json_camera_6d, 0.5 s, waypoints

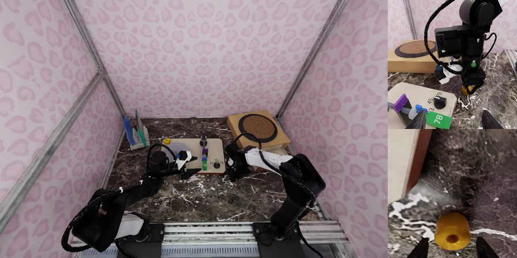R 231 270 890, 2 66 75, 92 -31 25, 50. L 14 166 762, 96 -12 26, 26 74 -62, 58. Camera 888, -1 -65 -76
{"right": {"position": [0.231, 0.270, 0.890], "rotation": [-0.396, -0.688, 0.608, 0.918, -0.309, 0.248], "gripper": 0.050}, "left": {"position": [0.014, 0.166, 0.762], "rotation": [0.121, -0.663, -0.739, 0.264, 0.739, -0.620], "gripper": 0.058}}

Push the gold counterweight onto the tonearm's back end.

{"right": {"position": [0.229, 0.273, 0.899], "rotation": [-0.394, -0.701, 0.594, 0.919, -0.306, 0.249], "gripper": 0.050}, "left": {"position": [0.014, 0.166, 0.762], "rotation": [0.121, -0.663, -0.739, 0.264, 0.739, -0.619], "gripper": 0.058}}
